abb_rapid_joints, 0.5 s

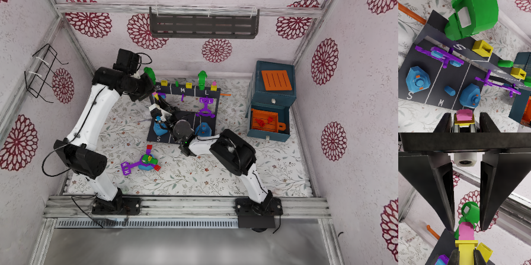R joints 53 123 70 73 21 -37, 387 125 268, 80 51 31, 32 -81 48, 14. L joints -17 101 113 -68 10 -46, 402 151 303, 48 -32 -81, 29 -81 50, 31. Camera -150 -33 972, 48 -1 -88, 0 -100 2
T_ROB_R: MoveAbsJ [53.3,123.4,69.9,72.7,21.0,-36.5], vmax, fine, tool0;
T_ROB_R: g_MoveTo 13.8;
T_ROB_L: MoveAbsJ [-17.2,101.4,112.9,-68.4,9.7,-45.9], vmax, fine, tool0;
T_ROB_L: g_MoveTo 31.1;

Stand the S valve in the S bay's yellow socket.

T_ROB_R: MoveAbsJ [53.3,123.4,69.9,72.5,21.0,-36.4], vmax, fine, tool0;
T_ROB_R: g_MoveTo 0.0;
T_ROB_L: MoveAbsJ [-17.3,102.6,112.9,-68.1,9.7,-46.1], vmax, fine, tool0;
T_ROB_L: g_MoveTo 0.0;
